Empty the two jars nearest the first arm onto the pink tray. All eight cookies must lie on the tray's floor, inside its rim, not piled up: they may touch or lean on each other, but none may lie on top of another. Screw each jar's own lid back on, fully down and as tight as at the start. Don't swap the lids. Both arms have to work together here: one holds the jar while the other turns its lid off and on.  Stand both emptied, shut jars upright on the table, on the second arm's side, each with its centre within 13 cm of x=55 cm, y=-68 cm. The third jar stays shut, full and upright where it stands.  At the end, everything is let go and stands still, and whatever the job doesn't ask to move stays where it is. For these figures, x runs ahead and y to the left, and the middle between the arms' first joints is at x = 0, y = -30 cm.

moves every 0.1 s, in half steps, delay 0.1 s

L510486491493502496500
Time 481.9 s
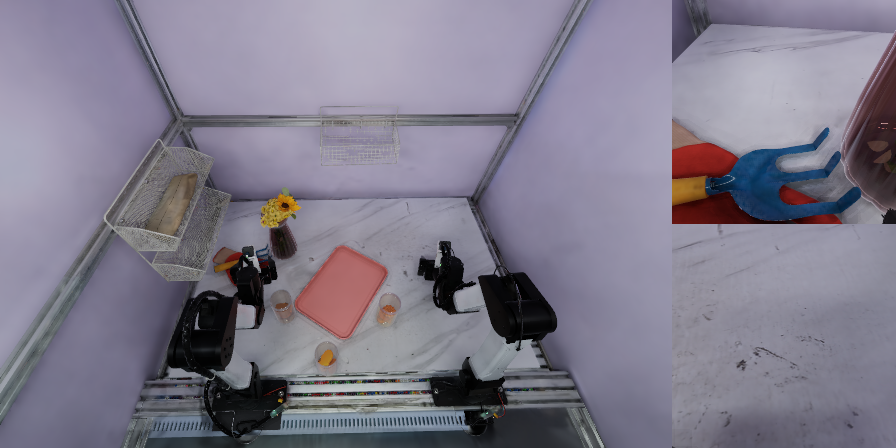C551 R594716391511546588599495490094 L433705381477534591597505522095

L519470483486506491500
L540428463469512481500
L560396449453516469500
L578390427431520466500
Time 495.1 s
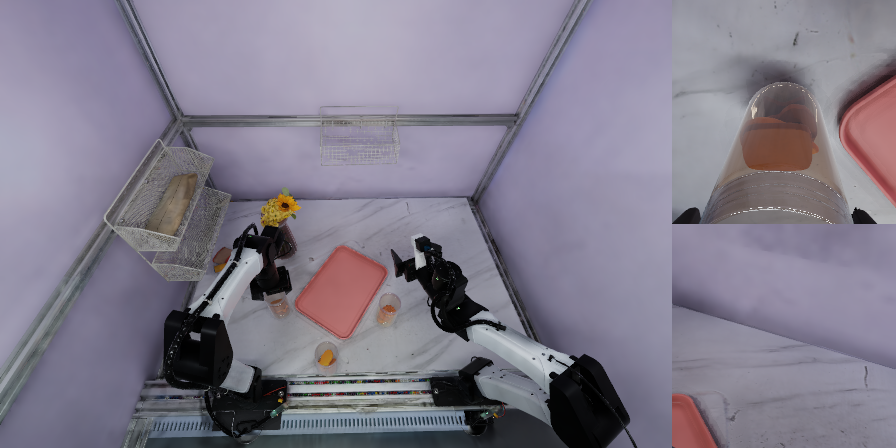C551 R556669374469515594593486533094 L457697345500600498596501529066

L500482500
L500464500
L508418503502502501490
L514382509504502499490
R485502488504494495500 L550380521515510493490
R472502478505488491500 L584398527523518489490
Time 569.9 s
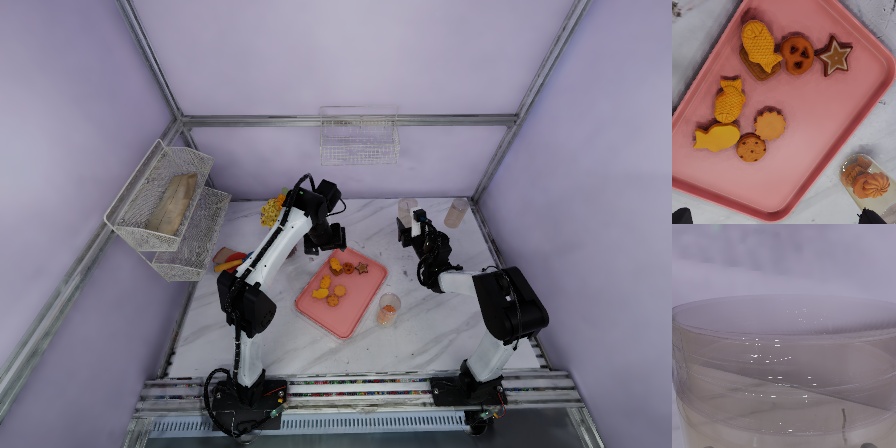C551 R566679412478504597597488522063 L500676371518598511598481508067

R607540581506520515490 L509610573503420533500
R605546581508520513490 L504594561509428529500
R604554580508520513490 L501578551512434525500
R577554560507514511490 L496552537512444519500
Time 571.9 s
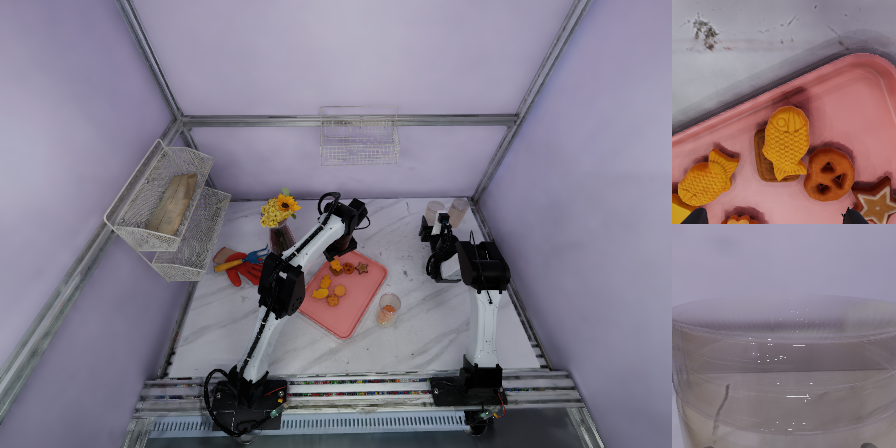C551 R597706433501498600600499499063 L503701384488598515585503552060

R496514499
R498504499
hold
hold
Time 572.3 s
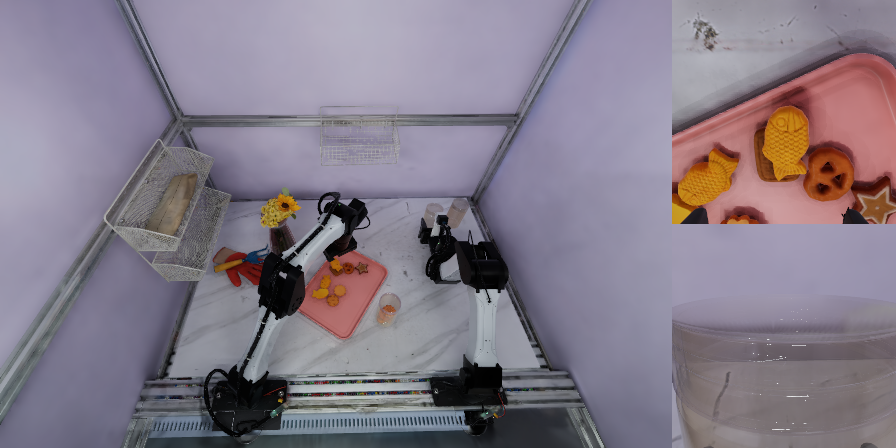C551 R597709433501500600600499499063 L503701384488598515585502552060

hold
hold
R500500500502500501533 L499516502
R500500500502500501533 L498532506
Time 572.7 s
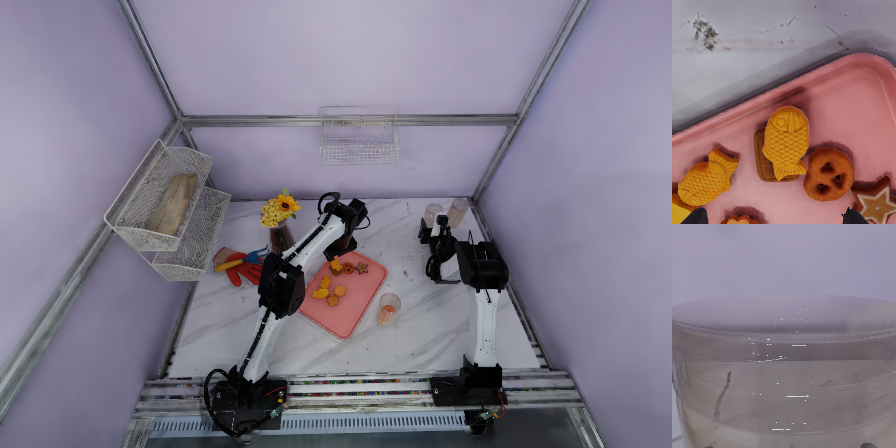C551 R597709433500500600600499500068 L503701384488598515585502552060

R499494485496500501521 L495564509
R501494466487500500500 L491586514
R500478426477500500500 L494578517
R500448396468500500500 L497562522506502496500
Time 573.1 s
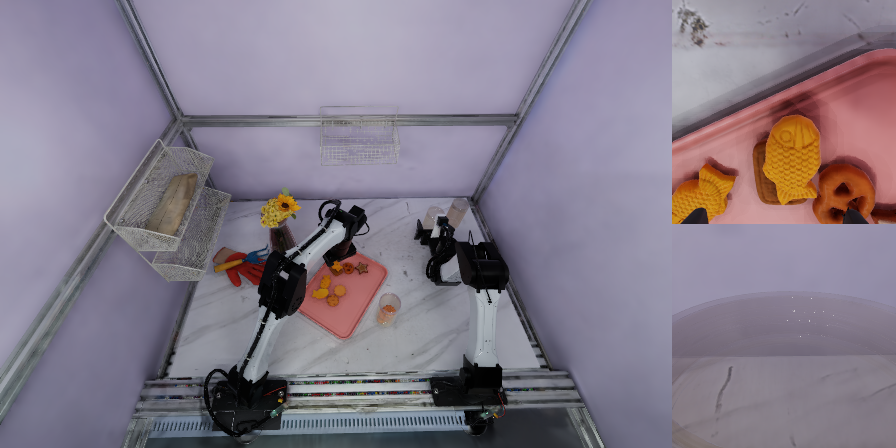C551 R597710430500503600600499500093 L502710383487598513585505552060

R499408387473500499500 L498544525506502496500
R498394389475500500500 L498536518505502498500
R499422404475500500500 L497528514
R500462415470500500500 L493524508
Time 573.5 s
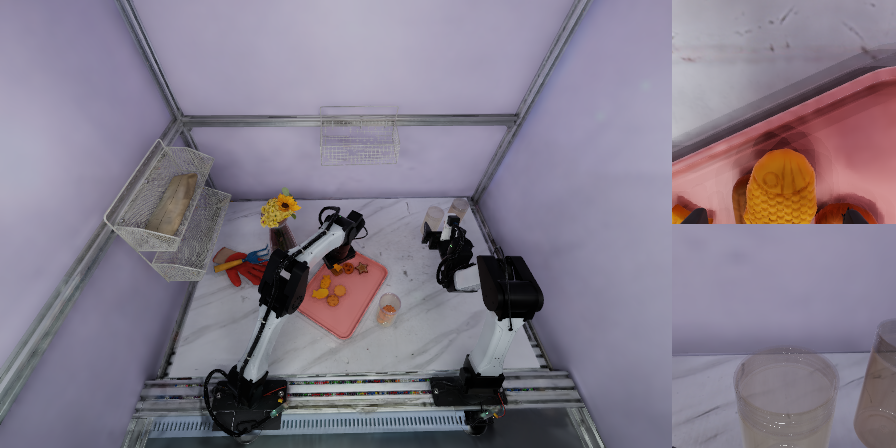C551 R596691414500509600600500500093 L503717386488598515586503551060

R501504437468500500500 L492520506
R499530449468500500500 L490514503
R499538466473500499500 L489514501
R498536474479500499500 L489512501
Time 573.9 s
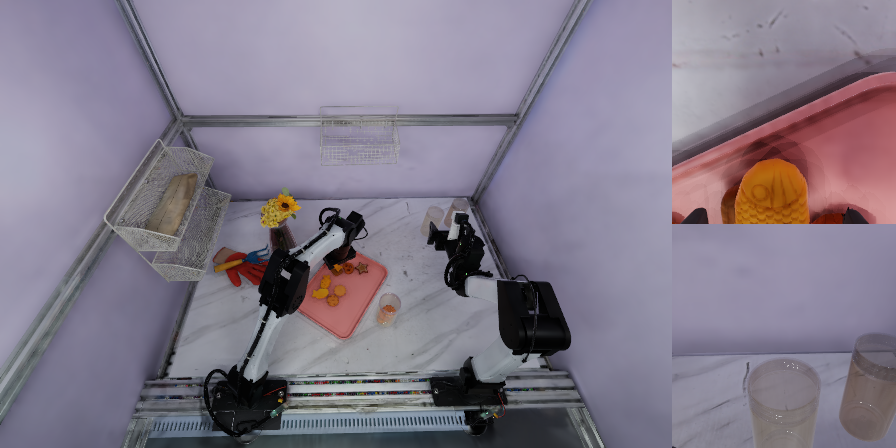C551 R597683406500515599600500500093 L503718387489598516586502551060

R498528480485500499500 L489512501
R500518483490500499500 L491508501
R500514483492500499500 L494506500
R500512483492500499500
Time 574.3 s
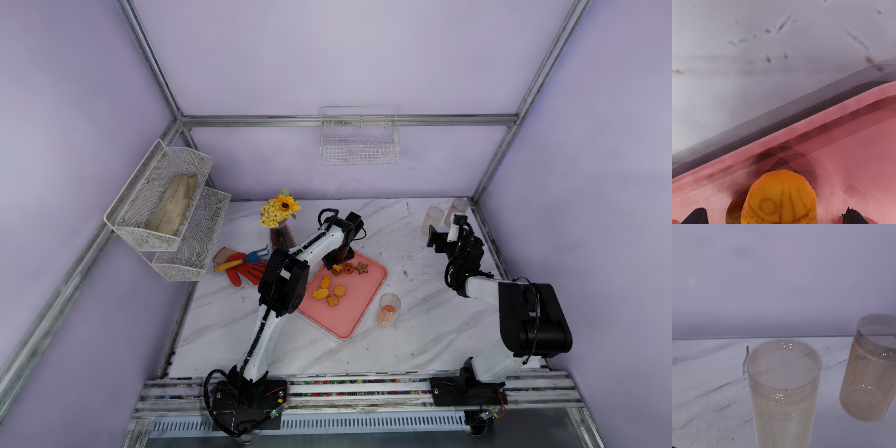C551 R597686405500520598600500500093 L502719387488598515586502551060

R499508485
R499502491
hold
hold
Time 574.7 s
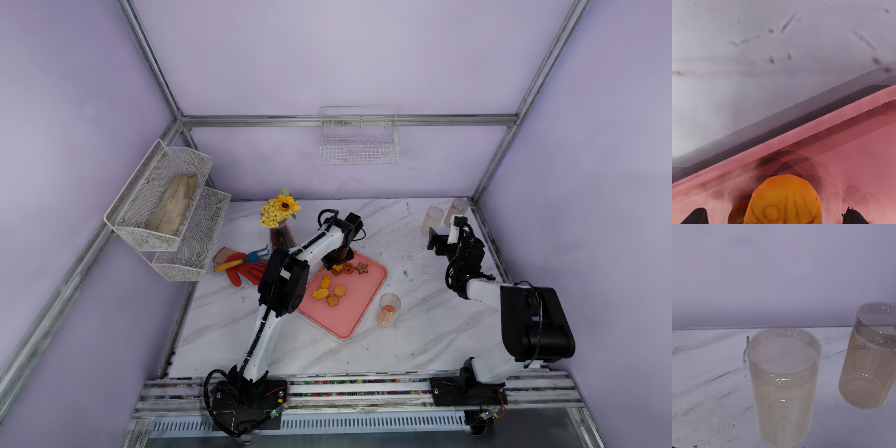C551 R597687403500523597600500500093 L502720386488598515586503551060

hold
hold
hold
hold
L500498500500500500460
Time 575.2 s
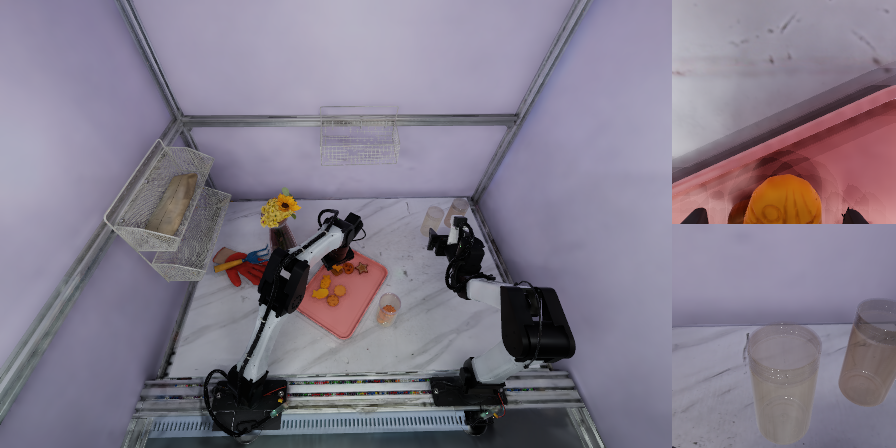C551 R597688403500524597600500500093 L502720386488598515586503551060

L500498500501498498460
L500498500500500500477
L500498500500500500486
L500496500500498500485
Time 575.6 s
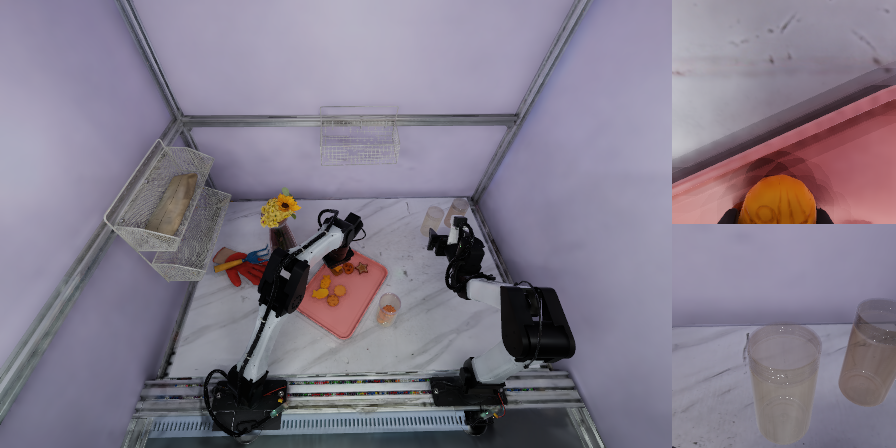C551 R597688403500524597600500500093 L502720386488598515586503551033

L500496500500500500485
L500480500
L500462500
L524440479
L548424457
L575442422
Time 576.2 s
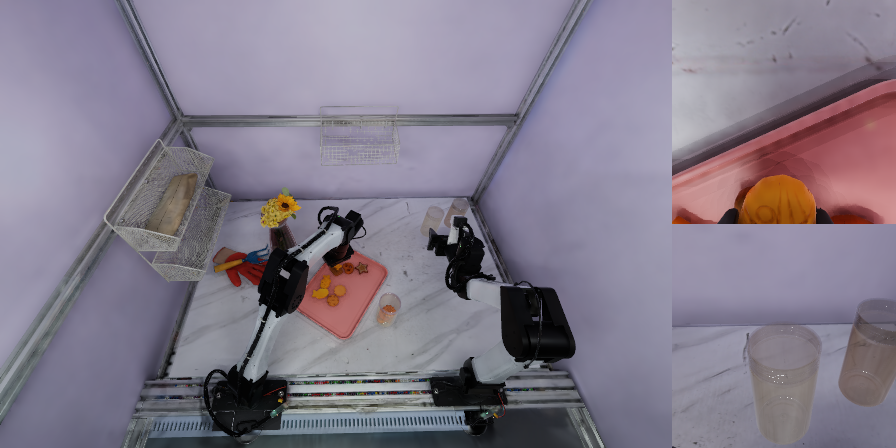C551 R597688403500524597600500500093 L502716386488598514586503551033

L598458394
L586480403
L560498423505492498490
L524518460505488498490
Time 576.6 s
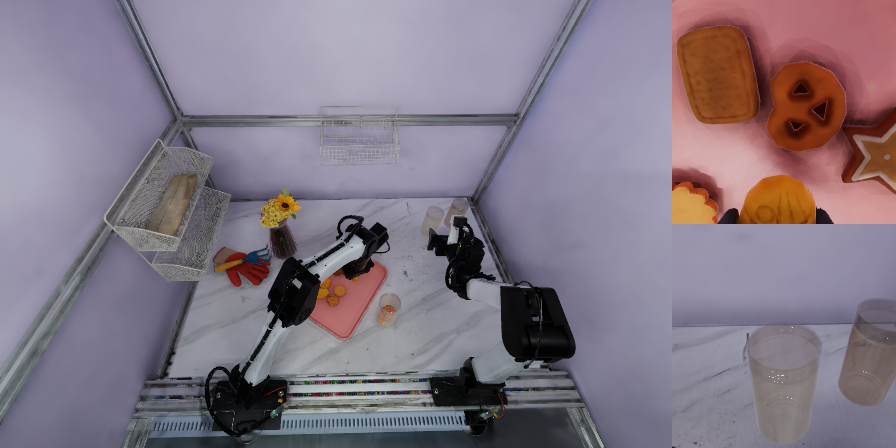C551 R597688403500524597600500500093 L518714370488598513589505546033

L504528493506486496490
L503522510508490494490
L508518513511494493490
L506512513508494494490
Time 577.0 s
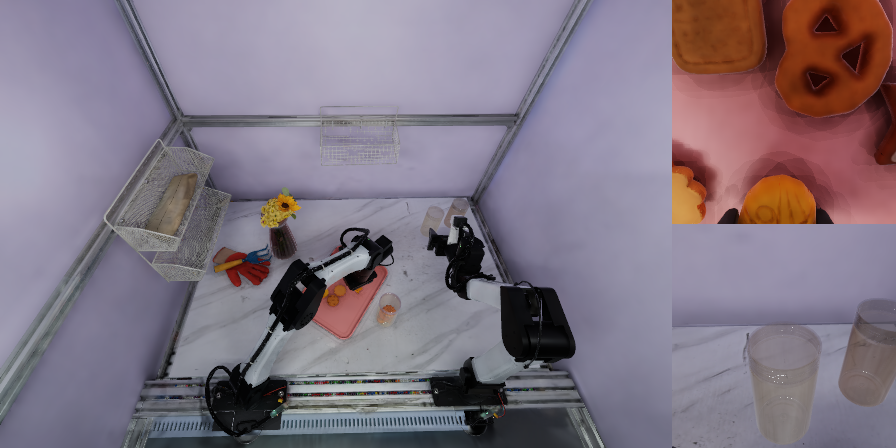C551 R597688403500524597600500500093 L519721366486598512587506549033

L504506512508496496490
L503500510508496496490
L500498506505496498490
L498498506
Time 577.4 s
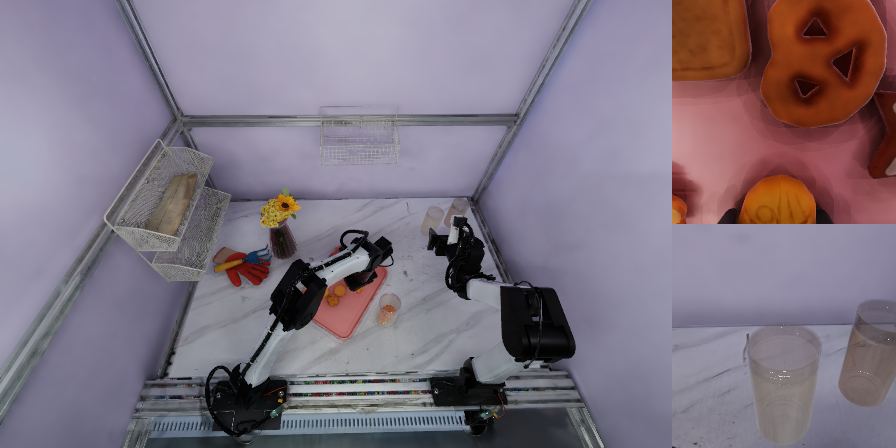C551 R597687403500524597600500500093 L520722367488598514587504550033

L499498504
L499498504
L499498504
L499498504
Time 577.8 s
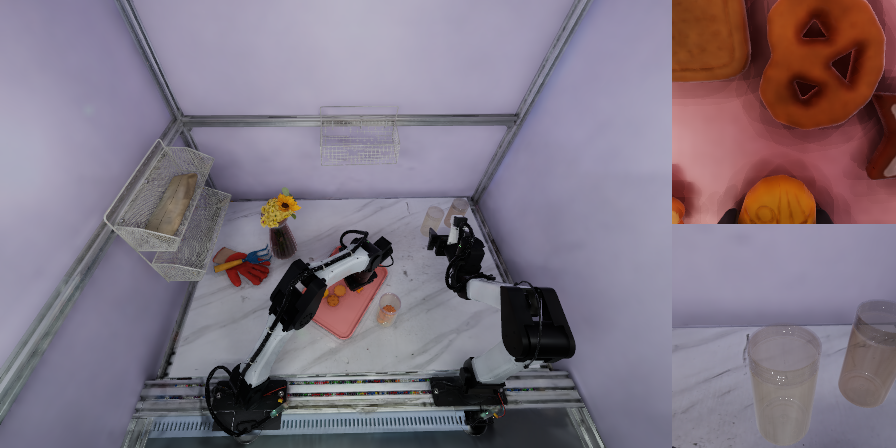C551 R597687403500524597600500500093 L520722367488598514586503550033

hold
hold
hold
L497498501500500500516
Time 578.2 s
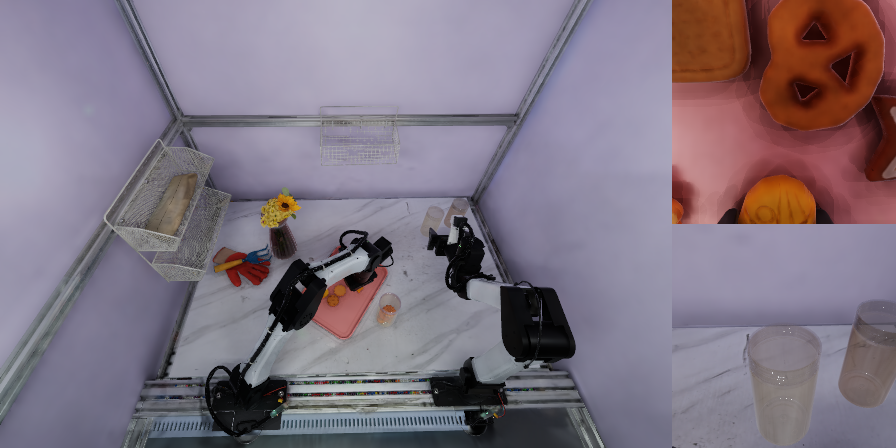C551 R597687403500524597600500500093 L520722367489598515586502551033

L497498501500500500516
L497498501500500500512
hold
L503496499
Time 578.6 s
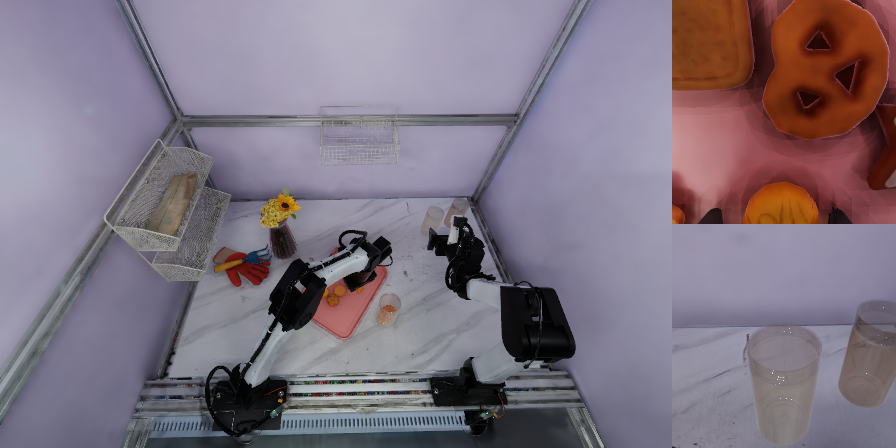C551 R597687403500523597600500500093 L520723368488598515586502552047

L503496499
L503480497
L503462499
L498418499502500501500
L497376503504498499500
L484346505510490495540
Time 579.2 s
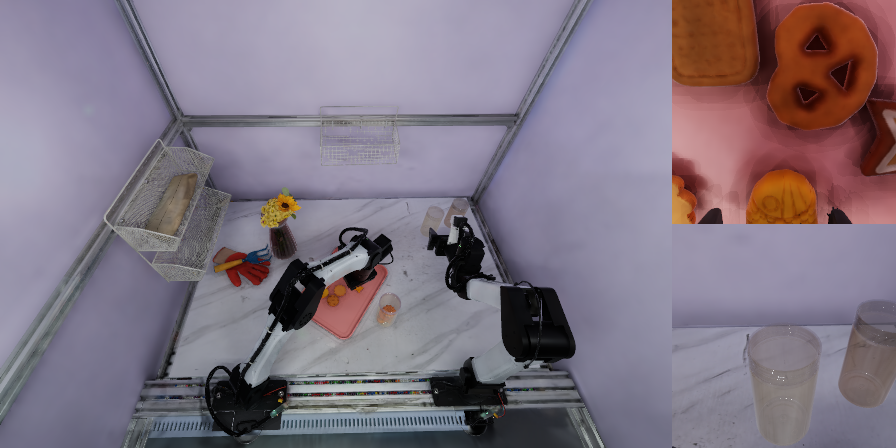C551 R597687403500523597600500500093 L520718368488598515586503552047

L465332503513482494540
L447336501515474493527
L440346503516472491508
L445372500511474491500
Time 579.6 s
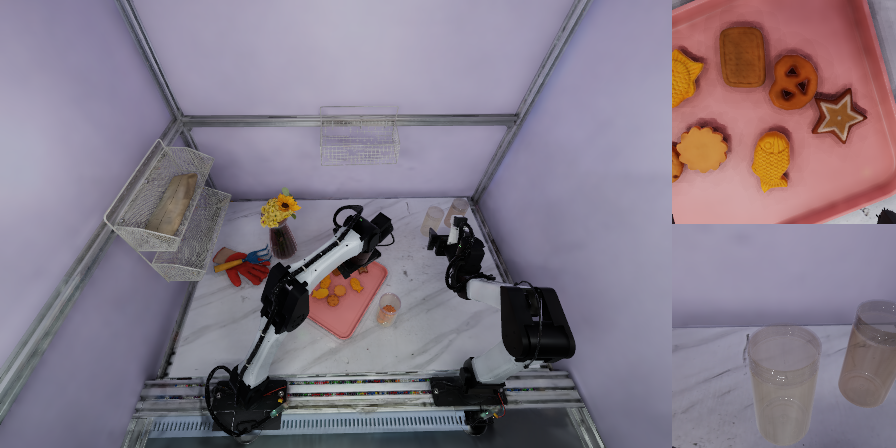C551 R597687403500523597600500500093 L517693371493597523581492558091

L454394499510478491500
L467426497506484494500
L475450493503488497500
L486470493501492498500
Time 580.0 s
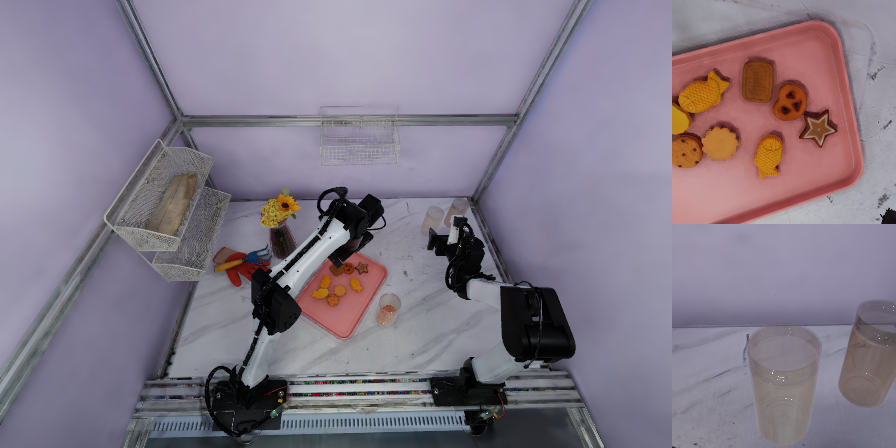C551 R597687403500523597600500500094 L511677373495596528574485566094

L493480496
L495488496
L498490499
L500490500
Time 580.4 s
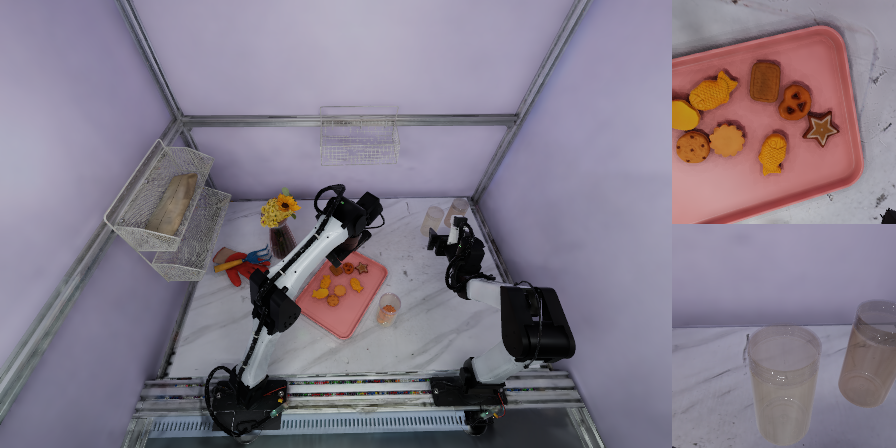C551 R597687403500523597600500500094 L510676372494596528572485568094

L500490500
L500492500
L500494500
L500496500
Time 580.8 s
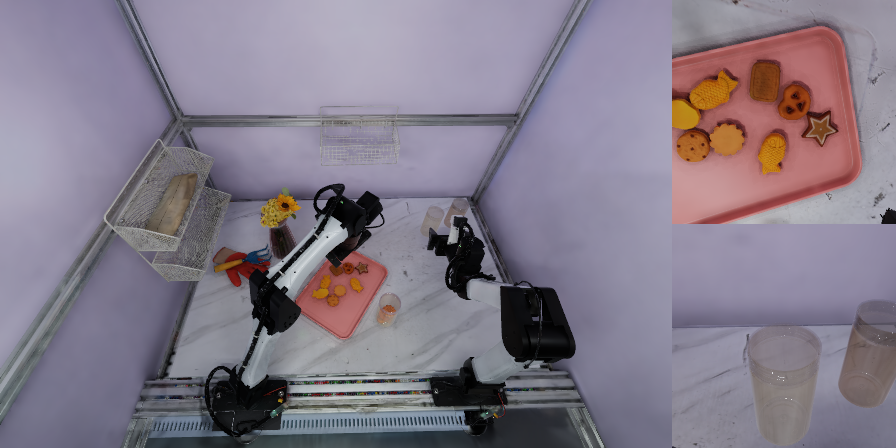C551 R597687403500523597600500500094 L510675372494596528572484568094

L500496500
hold
hold
hold
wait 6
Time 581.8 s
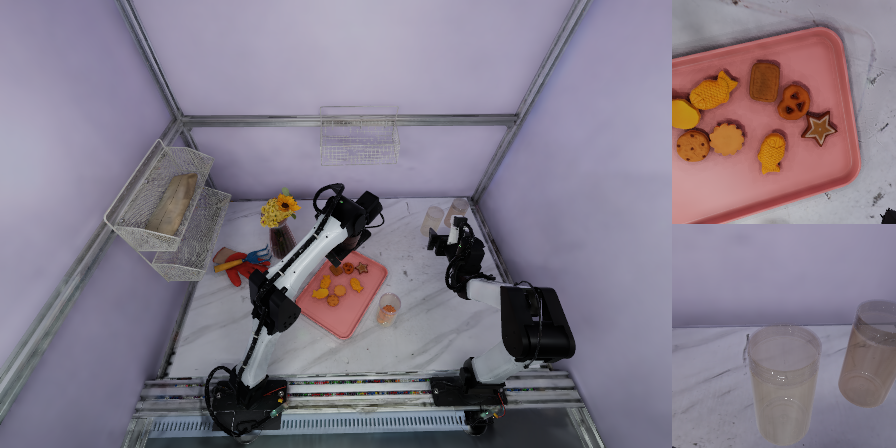C551 R597687403500523597600500500094 L509674372494596528572484568094

hold
hold
hold
hold
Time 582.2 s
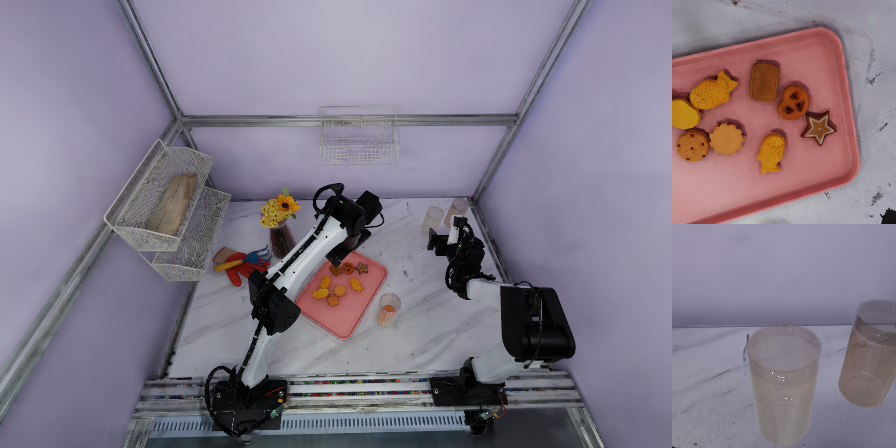C551 R597687403500523597600500500094 L509674372495596529572484568094

done
